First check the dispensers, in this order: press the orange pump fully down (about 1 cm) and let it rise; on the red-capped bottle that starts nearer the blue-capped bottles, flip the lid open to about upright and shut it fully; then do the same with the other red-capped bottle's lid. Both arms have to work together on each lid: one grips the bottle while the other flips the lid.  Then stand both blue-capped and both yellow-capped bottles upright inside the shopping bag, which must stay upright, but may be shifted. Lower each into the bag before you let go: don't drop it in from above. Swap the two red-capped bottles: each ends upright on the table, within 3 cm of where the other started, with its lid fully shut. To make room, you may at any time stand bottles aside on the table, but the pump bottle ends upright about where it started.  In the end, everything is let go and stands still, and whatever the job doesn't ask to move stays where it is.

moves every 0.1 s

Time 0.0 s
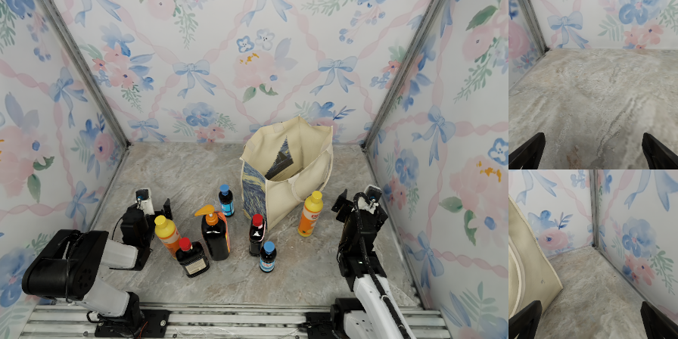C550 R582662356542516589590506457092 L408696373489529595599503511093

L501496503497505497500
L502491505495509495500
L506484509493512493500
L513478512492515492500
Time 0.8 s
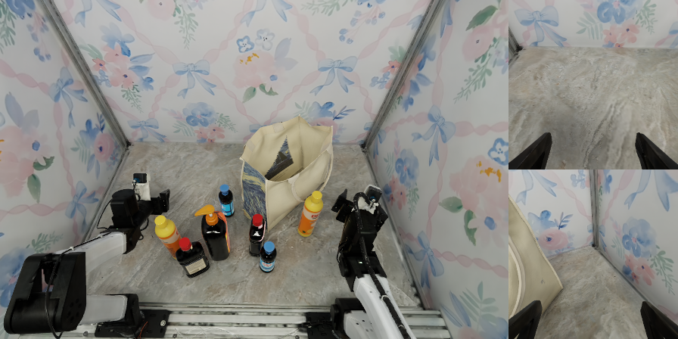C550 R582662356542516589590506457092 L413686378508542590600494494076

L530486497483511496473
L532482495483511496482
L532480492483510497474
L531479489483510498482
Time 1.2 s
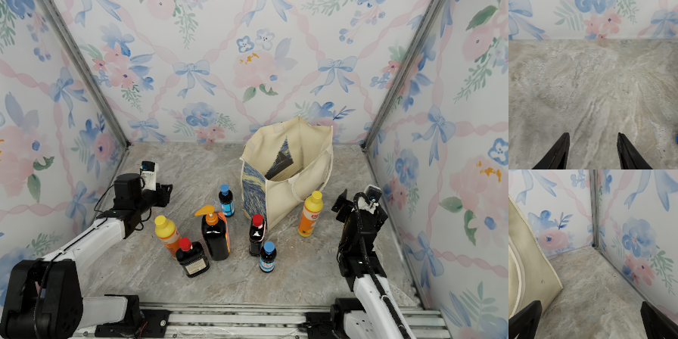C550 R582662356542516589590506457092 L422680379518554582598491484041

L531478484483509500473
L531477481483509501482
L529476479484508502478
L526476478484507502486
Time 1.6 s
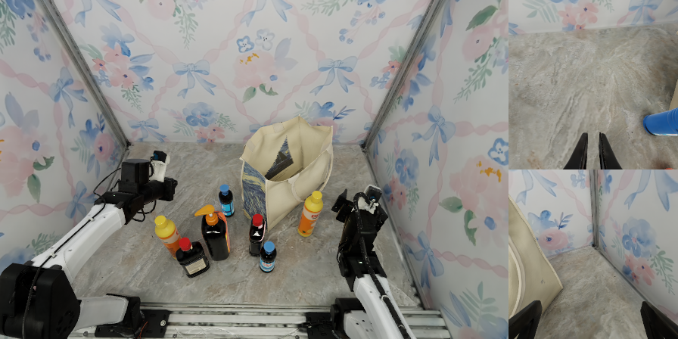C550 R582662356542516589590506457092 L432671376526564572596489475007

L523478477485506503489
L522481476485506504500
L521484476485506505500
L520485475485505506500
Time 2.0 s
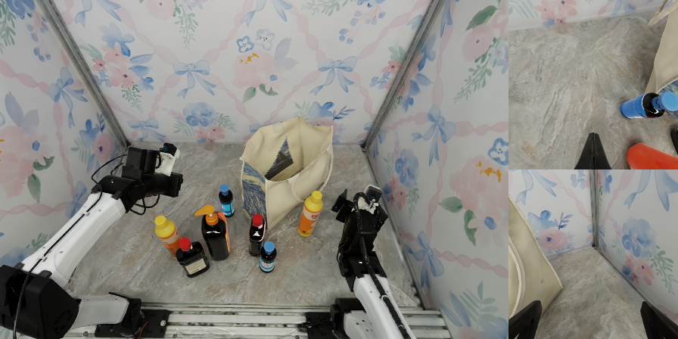C550 R582662356542516589590506457092 L441662371530572563594489467000

L518483475487505506500
L517482474488505507500
L516481474489506507500
L516481473489506507500
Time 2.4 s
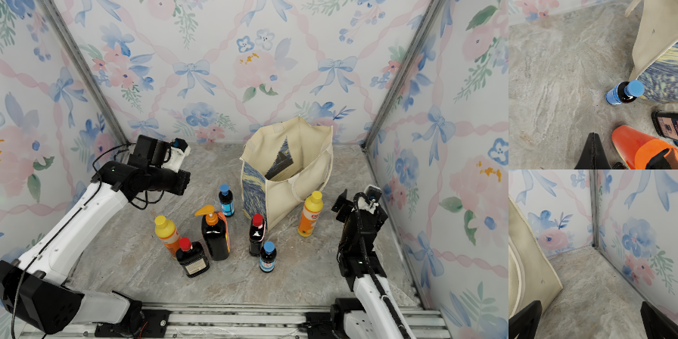C550 R582662356542516589590506457092 L448655365531578555592491461000

L515482472490506507500
L515482471491506507500
L514482471491507507500
L514482471492507507500
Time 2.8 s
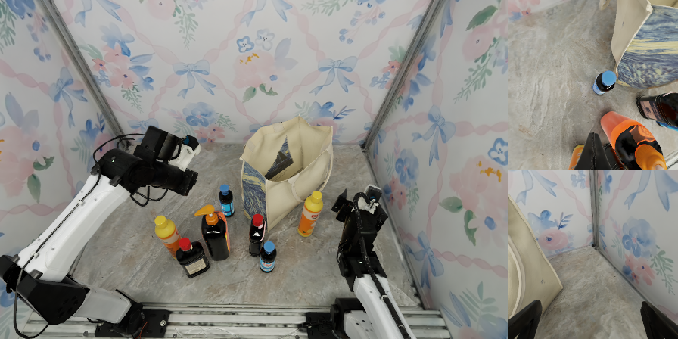C550 R582662356542516589590506457092 L457646358532582547587493452000

L513482469493508508500
L514484467494509508500
L514484464494511509500
L515485463495513509500
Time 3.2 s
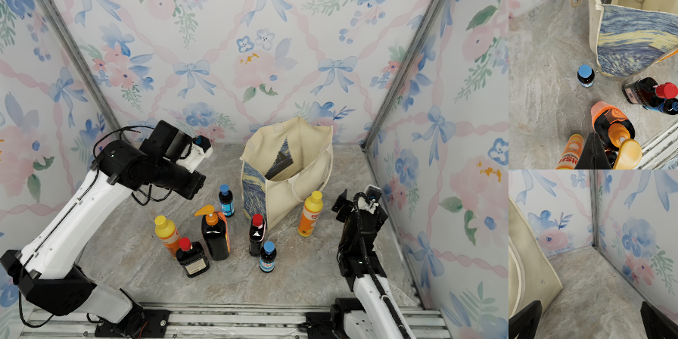C550 R582662356542516589590506457092 L464639349534585540581496441000

L515494463496514509500
L514503462497514509500
L506518474497510508500
L499526486498505506500
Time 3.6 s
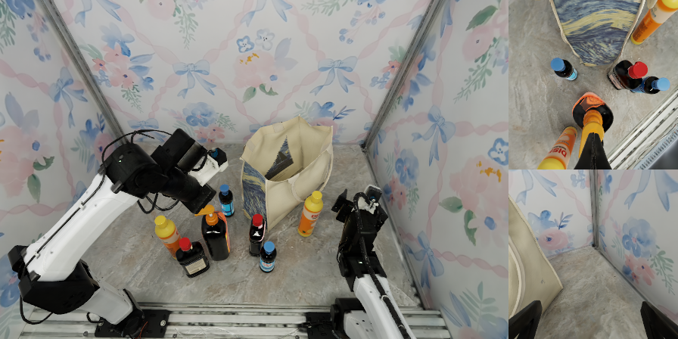C550 R582662356542516589590506457092 L471641338533589532572498430000

L494521495499501504500
L495505500
L498492502505500498500
L497491501504500498500
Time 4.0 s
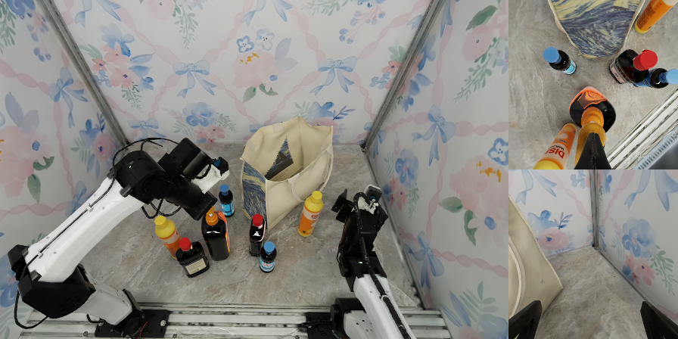C550 R582662356542516589590506457092 L470645337531590530572499430000

L496493500503500499500
L496495500
L496496500
L497497500
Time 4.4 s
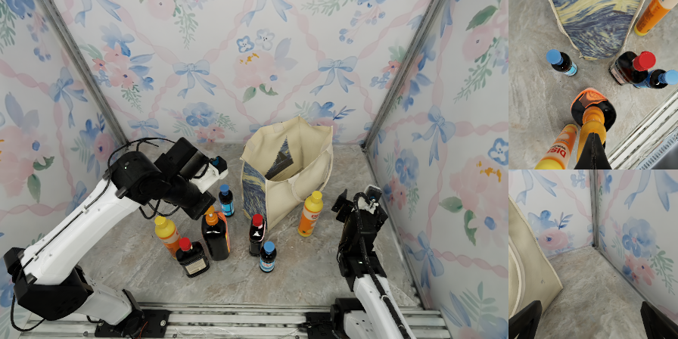C550 R582662356542516589590506457092 L470644337532589532571500430000

L498499500
hold
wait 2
L505509503
L510517506
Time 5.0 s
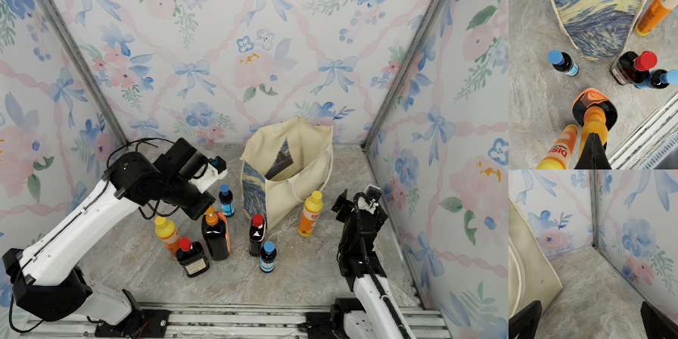C550 R582662356542516589590506457092 L469645338531589532571500430000

L509520505
L508517504
L504515501500500500500
L500521497496500503500
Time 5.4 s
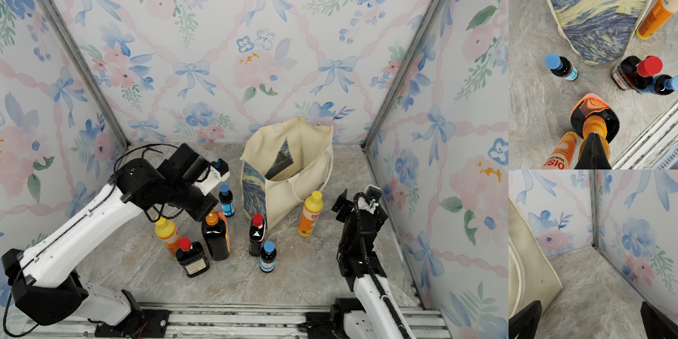C550 R582662356542516589590506457092 L471648339534587535571500430000

L496529493493500507500
L493536489489500511500
L489543485486500514500
L485549482483500516500
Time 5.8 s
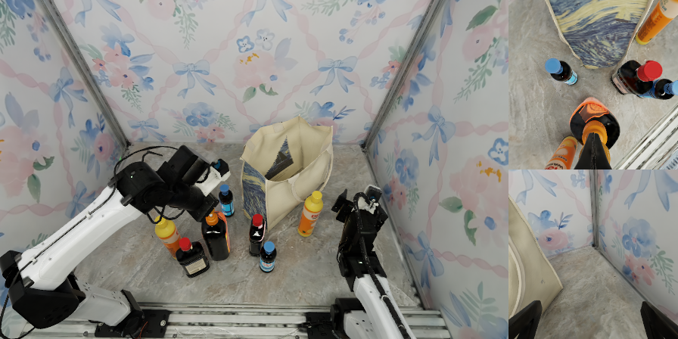C550 R582662356542516589590506457092 L472649340535586537572500430000

L481554479481500519500
L478557475479500520500
L476555472478500521500
L474558470476500523500
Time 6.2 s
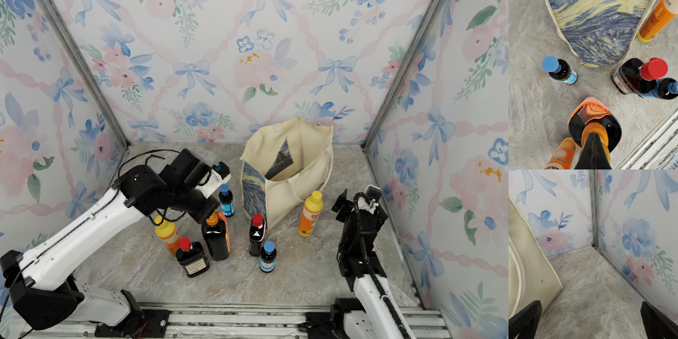C550 R582662356542516589590506457092 L472651340535586536572500430000

L474558470476500523500
L475557470476501523500
L475555470477501523500
L475555470476500523500
L475555471476500523500
L474555471476500523500
L474555470477500523500
L474554470477501523500
R500496494499502502500 L480543476481500519500
R500491487498503503500 L485532483484500515500
R499489482496504504500 L491520488489500511500
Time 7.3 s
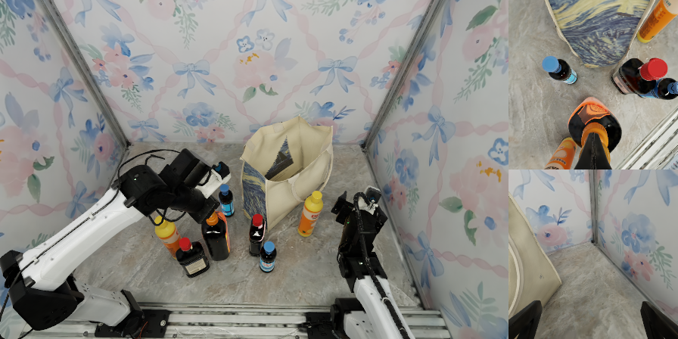C550 R582662354542519589590506456092 L472651340535586536572500430000

R498483480497504504500 L496506493493500506500
R496488479494502502491 L498494494495500505500
R494497479490501500491 L499485495495500504500
R491502478488498499486 L497485496494499505500
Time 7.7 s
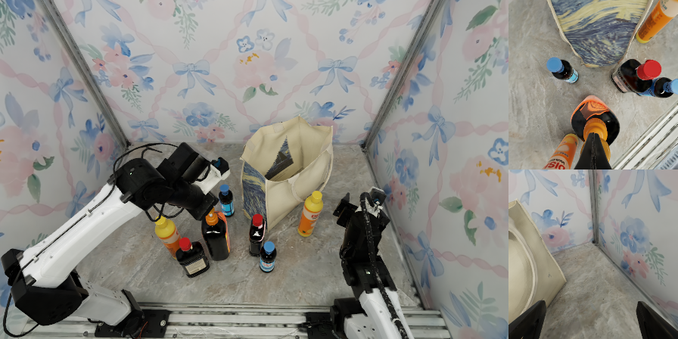C550 R579657349541522589590507457082 L472646340534587536572501430000

R488503478486496498491 L497477499497498503500
R485504476486493497487 L490480508501490501514
R482503475486491496491 L484486518504482499508
R478505475486487496487 L480497525505477499528
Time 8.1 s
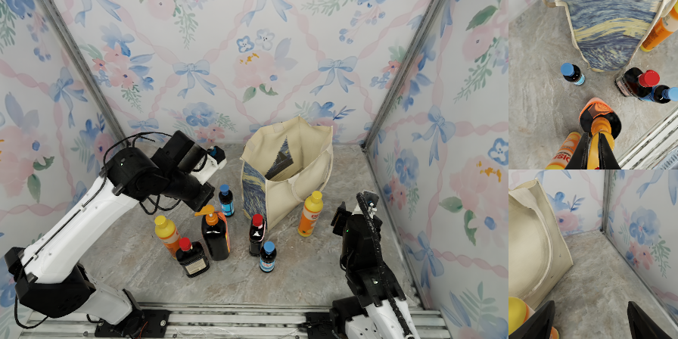C550 R572657343531531590594500467065 L469640343531586541577503437014

R476507476485485496492 L480500529507475497521
R474508478486483496500 L481503530509475496540
R471508480487481497500 L481502531511475494527
R469508480488480498500 L481502532512474494527
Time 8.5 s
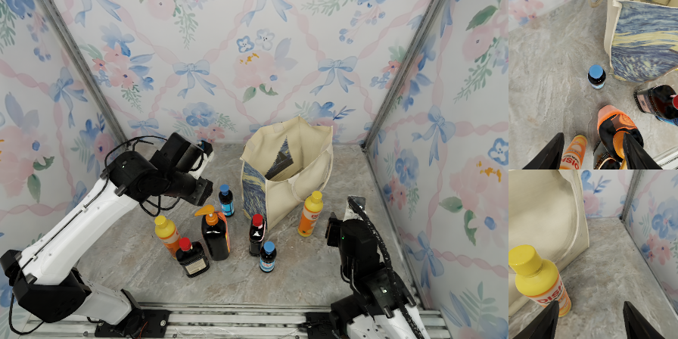C550 R563659338515542589599495486059 L462643351520583553590506456060

R468507480488479498500 L481502533513474494514
R465506478488477498500 L481504533514474494508
R464506476488475499500 L479506532514475494500
R457508470487470499500 L478507531515475493500
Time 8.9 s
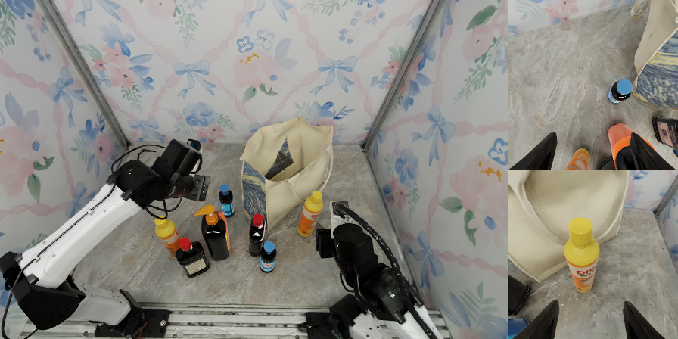C550 R551661332493552585599494512059 L455648359508577564597507479070

R451511465485466499500 L478506531516475493500
R444512457485461499500 L478508529517475494500
R443513453486460499500 L478510528518475494500
R449513458491464501500 L478512524517477495500
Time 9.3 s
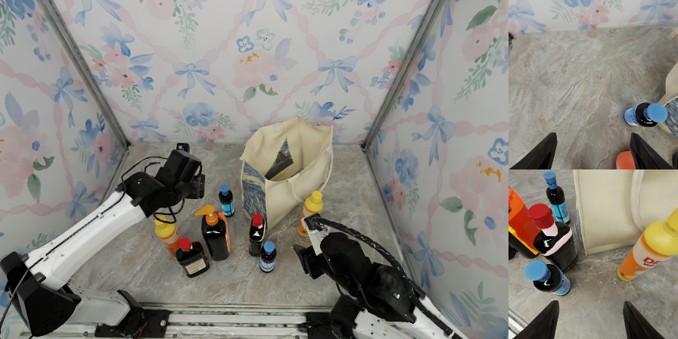C550 R532664319459562567585498553059 L448656365494569573600507501070

R457512467497470503500 L479511521517479496500
R468515487499482503500 L487501516514485496500
R473518503501490502500 L493493512511490496500
R481509508502495503500 L498487509509494496500
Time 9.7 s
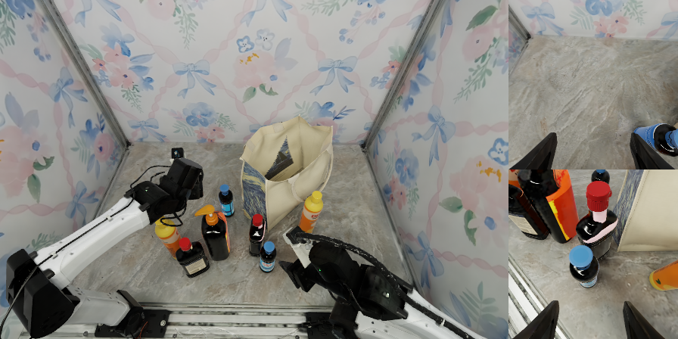C550 R523670314447564555572500569059 L444659369486562578599505514070

R487501507502497503500 L498489506506496497500
R492496504503498503500 L498493503504496498500
R495495503503499502500 L498495502503497499500
R496497503 L499496501502498499500
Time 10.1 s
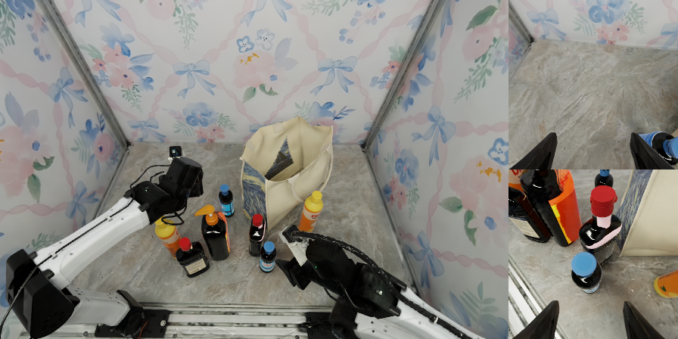C550 R521670315445563555571501570059 L444658370485559579599503517070

R498498503 L500497500
R498499502
hold
hold
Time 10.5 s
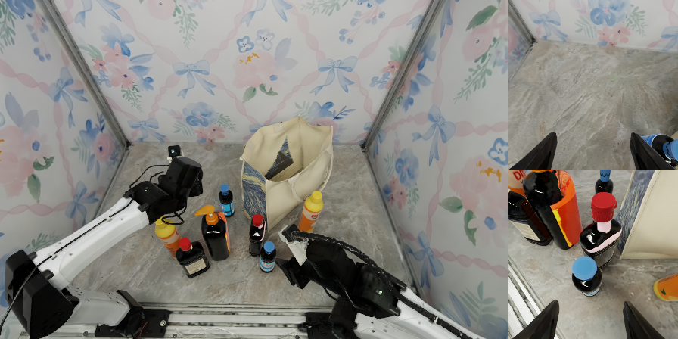C550 R520669315444561556571501570059 L444657370484558580598503518070

R501502501
hold
hold
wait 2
R493505504
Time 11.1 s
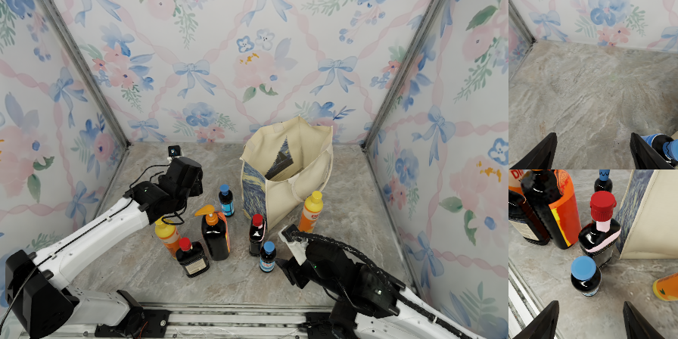C550 R520670316445562556572500570059 L444657370484558580598503518070

R486510508
R480514511
R477513512
R477509514501500504500
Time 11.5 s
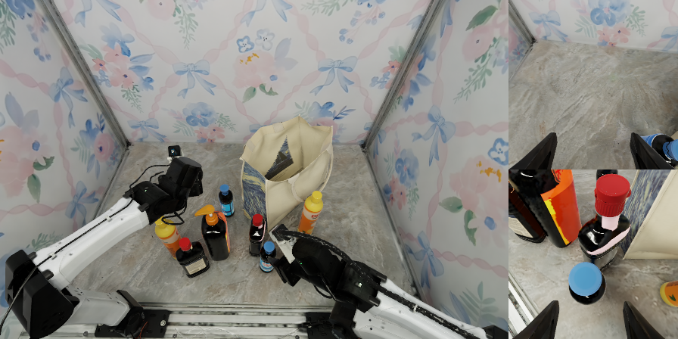C550 R515676319447565555571499570059 L444657370484558580598503518070

R478507516502500505500
R482504515502500505500
R484501512502500505500
R489496508502499505500
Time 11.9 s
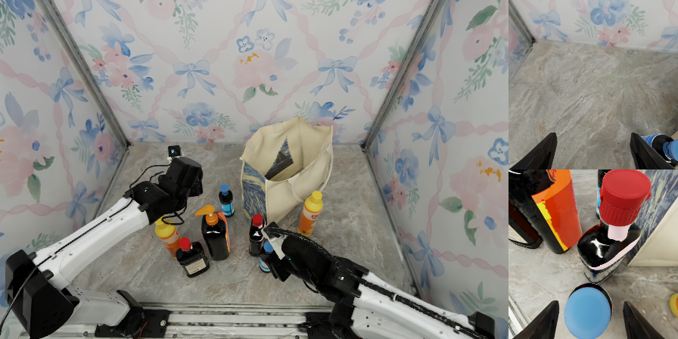C550 R510680322447564556572499570059 L444657370484558580598503518070

R493494504501499504500
R496495502500499504460
R498497500500499503460
R498497500500499502460
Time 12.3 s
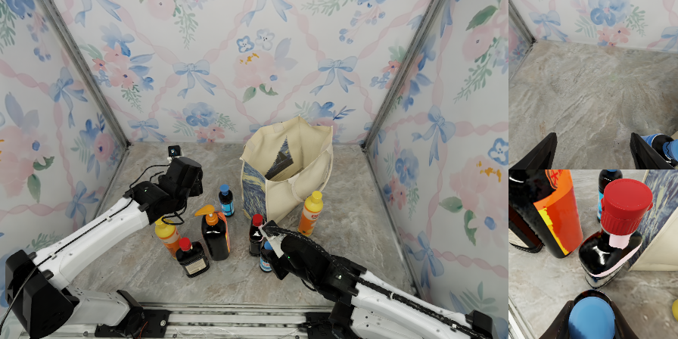C550 R509680323446563556571499570031 L444657370484558580598503518070

R498498500500500502470
R498499500499500501470
R499498500500500501470
R499498500
R499498500
hold
hold
R499498500
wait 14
R497492503502500503490
R495486505503500506490
R494478505504500506490 L507489499504498495500
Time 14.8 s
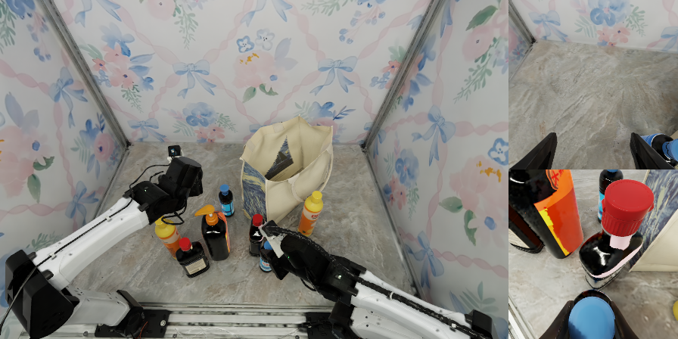C550 R509680323445563556571500570031 L444657370484558580598502518070

R493470505505500507490 L513478497508497491500
R494465505505500506490 L529463490513499489500
R494461505505500506490 L540453483517501489500
R496462504504501505490 L547457475516505497500
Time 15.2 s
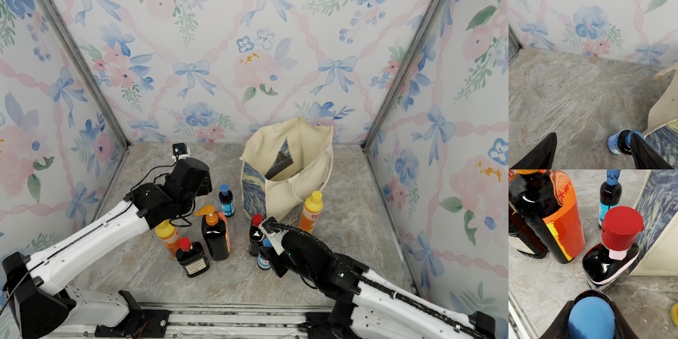C550 R508674324444561556571501570031 L456647366495551586599491511070

R497466503503500504490 L546466472514508505500
R501469502502501503490 L540478474512508511500
R503471501501502503490 L535486476510508514500
R507473500498503503490 L531492479509507516500
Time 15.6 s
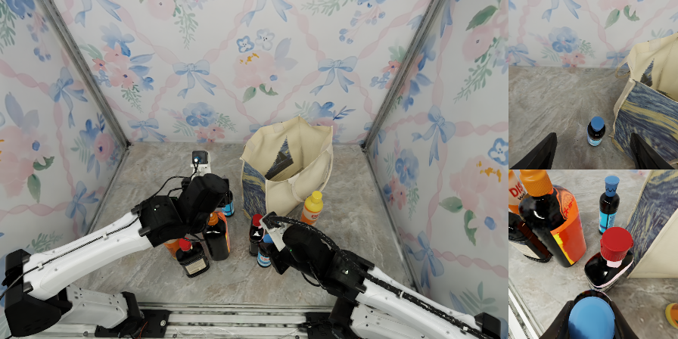C550 R508669323444561556572502570031 L471639355505541591600496496070

R511476499496505503490 L531496480509506516500
R518480499494507503490 L531501480509505515500
R523484499493509503490 L531504479508505514500
R531484502495512502490 L530506479508504512500
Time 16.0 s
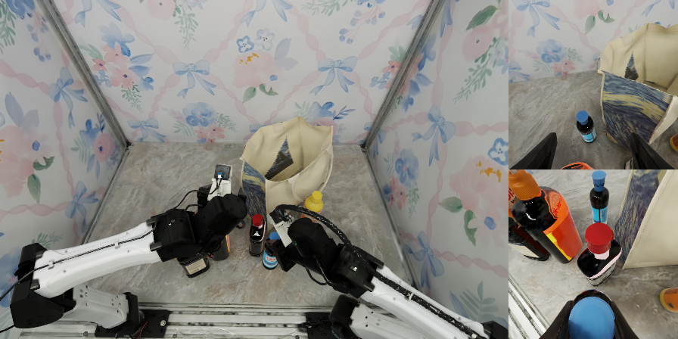C550 R514667324448566555577508563031 L483639346511536593598509485070

R536482505497514502490 L529509479508503510500
R541480511501517501490 L527513479508502507500
R545480516503520500490 L525518479507501506500
R551483518504523498490 L521528481505498503500
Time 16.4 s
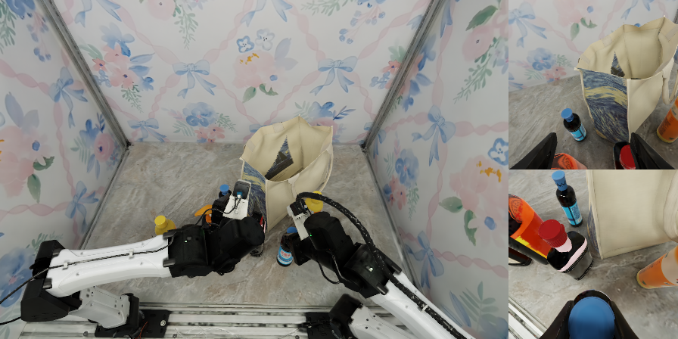C550 R527664327460568562588509547031 L492640338516531594596515478070

R557485519504527497490 L518538482504496502500
R566486519505532496490 L514546484503495500500
R571487518505536496490 L511548485503494497500
R578487515506540496490 L509548487502493495500
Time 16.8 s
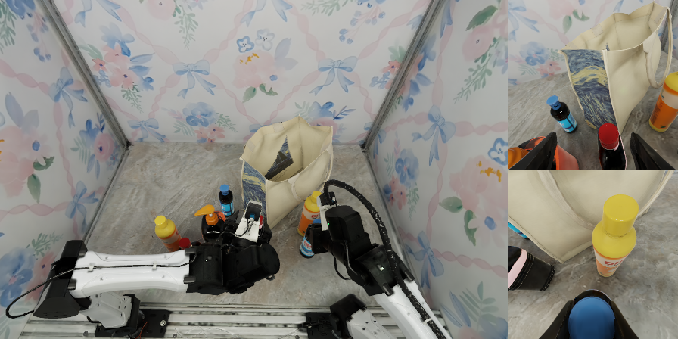C550 R547664333486569571599505514031 L498652332516530594597515479070

R581486512506542496490 L508548487502493494500
R583486507507544496490 L506551488502493494500
R584487503507544495490 L504554488502494494500
R582488498508543495490 L502554492502494494500
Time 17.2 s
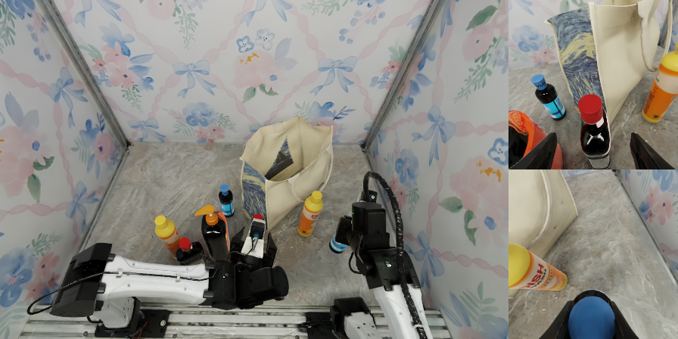C550 R573663335523567570594503467031 L502666327515530594598509481070

R581488496508543494490 L501553494502493494500
R574492495508538493490 L499549499502493494500
R568496494507534493490 L498547502502493495500
R557499494507528493490 L495534503502494497500
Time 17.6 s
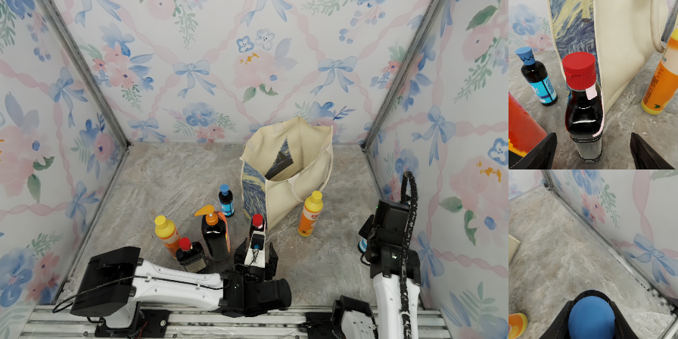C550 R595665332551565556573501432031 L503679326514531594599502485070

R548497494508523493490 L494521503503495499500
R536497497508517493490 L493511502503496500500
R529498498508513493490 L492509502503497502500
R522499500507509494490 L491510502503497503500
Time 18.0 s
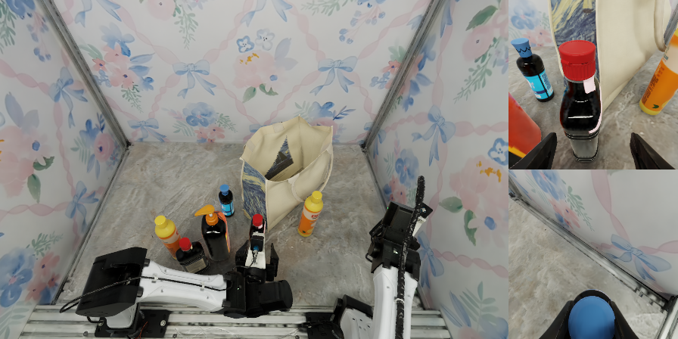C550 R605669330560564548561501421031 L504680326513530594599498486070

R518500500506508494490 L491510502503497504500
R514501501506506494490 L492509501503498504500
R511503502505504494490 L495508501502499504500
R510504502504504494490 L497504501501499503500
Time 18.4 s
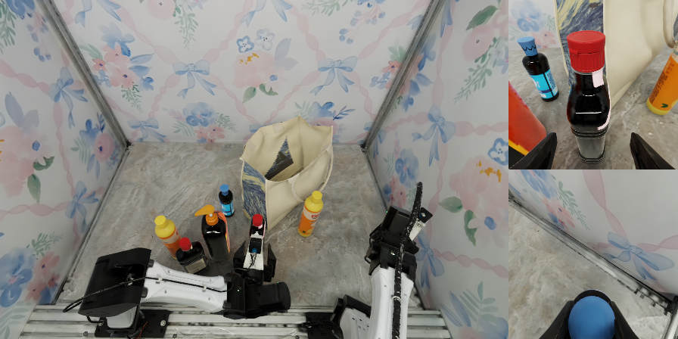C550 R607674330562563546559502419031 L502683326511528595599501488070

R509503501505503494490
R508504500504503495490
R507507499502503495490
R505505498501502497490 L501498500
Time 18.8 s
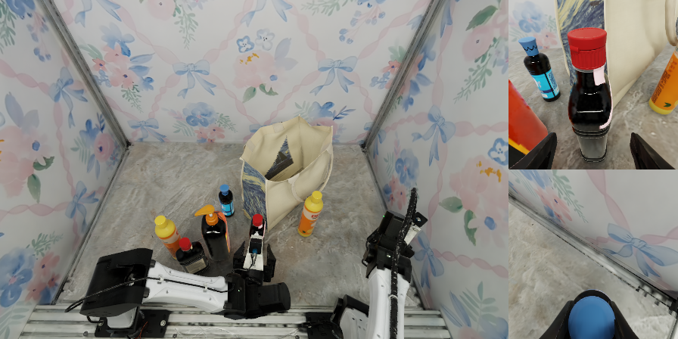C550 R607680329562564546558501419031 L502683326510528595599503489070

R504504497500502497490 L501498500
R503502496499502498490 L502498500
R503502496499502498490 L502498500
R503502495 L502498500
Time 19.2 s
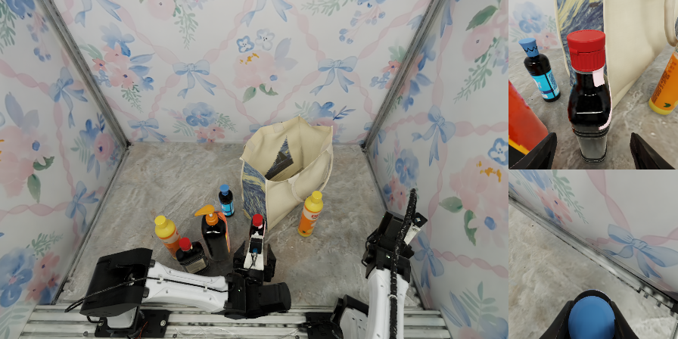C550 R607680330562563546558502419031 L502683326510528595599503489070

R503502495
R503502495499502498490
R503502495
R503502495
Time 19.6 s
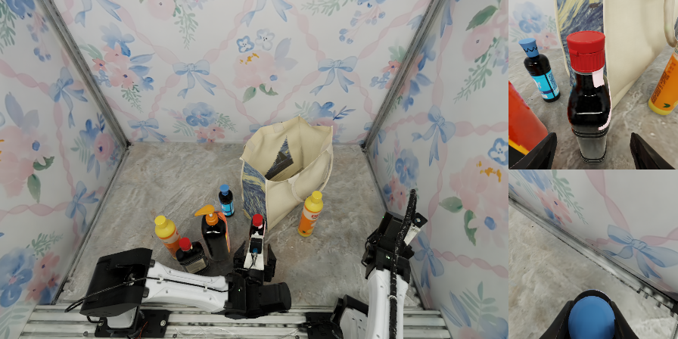C550 R607680329563563546558502419031 L502683326510528595599503489070

R502502496
R502502496
R501502497
R500502498
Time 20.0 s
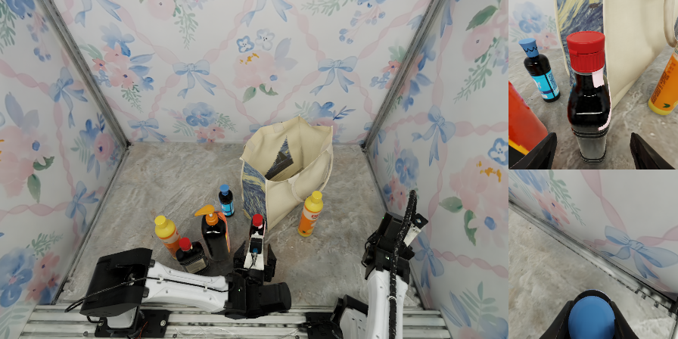C550 R608680329564562545557501418031 L502683326510528595599503489070

R500502498
R499502499
R499502499
R499502499
R499502499
R499502499
R499502499
R499502499
R499502499
R499502499
R499502499
R499502499
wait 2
L500503509
L499505518
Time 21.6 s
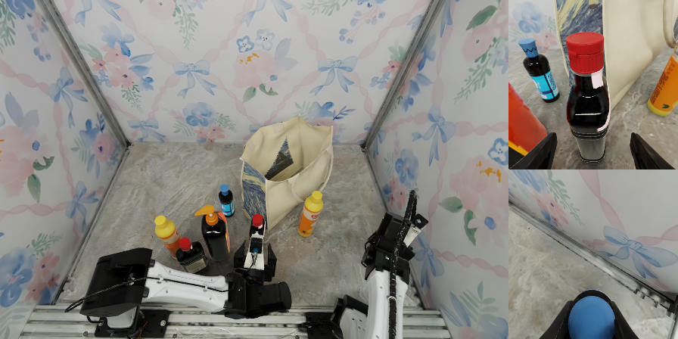C550 R608680329564562545557501417031 L502682327510528596599501489070

L498508526
L497511528
L501510527
L504510526500503500500
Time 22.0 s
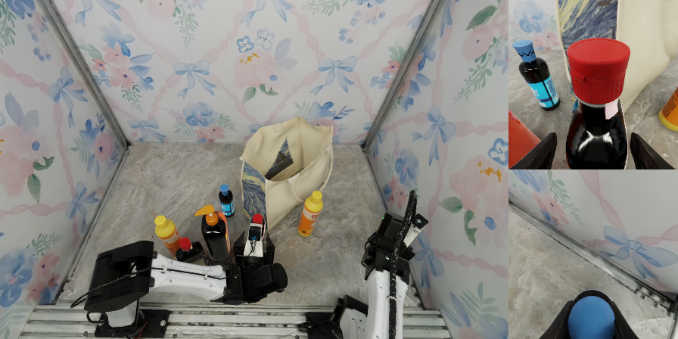C550 R608680329564562545557501418031 L501684336508528596600501491070

L505511521500503501500
L504511516500503501500
L504507508500503501500
L502505503499503501500
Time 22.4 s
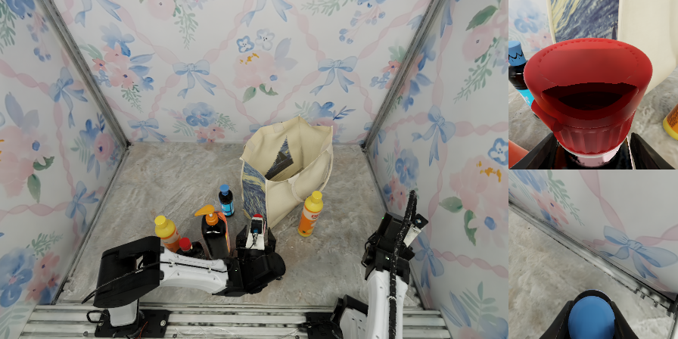C550 R608680329564562545557501418031 L503686341509527596600501491070

L500505501499503501500
L498506501
L497506501
L497506501
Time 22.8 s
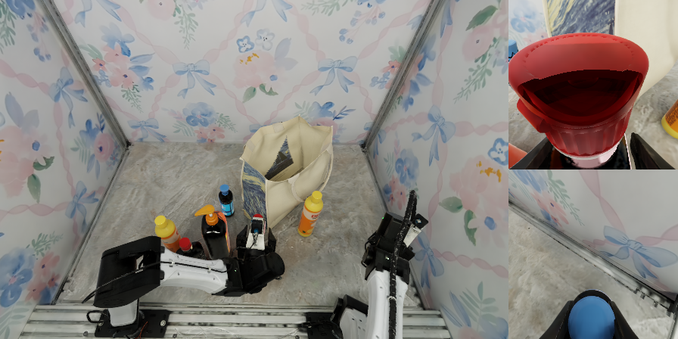C550 R608680329564562545557501417031 L503687341510528595599501489070

L498503501
hold
hold
hold
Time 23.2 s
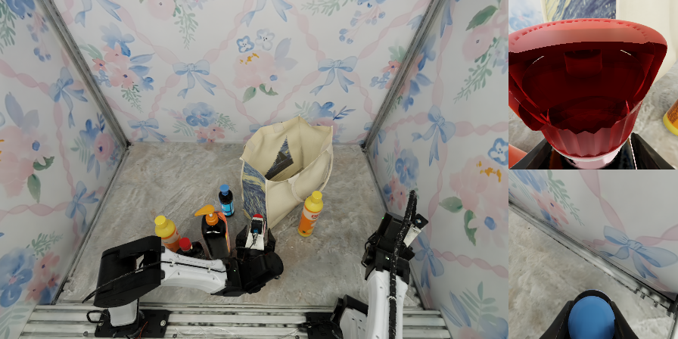C550 R608680329564562545557501418031 L503687342511529595599502488070

hold
L499499500
R500501500499500500522 L499499500500499500460
R500501500499500500522 L499499500500499500460
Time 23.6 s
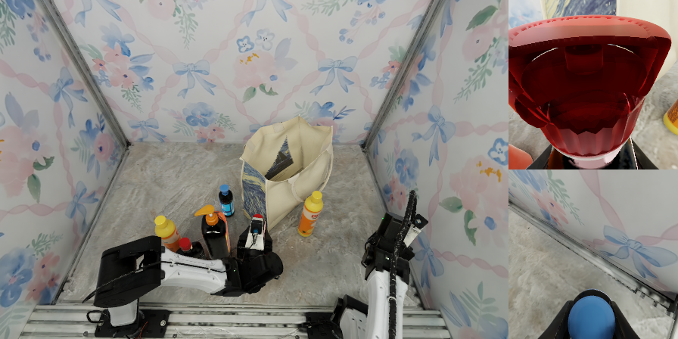C550 R608681328564563544557500418042 L502687342511529595599502488046

R500500500500500500520 L499499500500499500460
R502494503503500499500 L499499500500499500460
R498488502504500498500 L499499500500499500462
R494485500504500498500 L499499500500500500462
